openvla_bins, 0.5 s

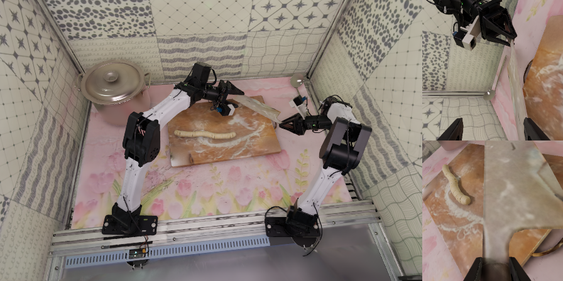R 307 -69 1013, -83 2 56, 50 -45 74, 27. L 106 -163 947, 94 15 31, -32 71 63, 58. Camera 944, 2 -51 -86

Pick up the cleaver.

112 128 99 119 131 137 0 128 129 128 128 128 128 168
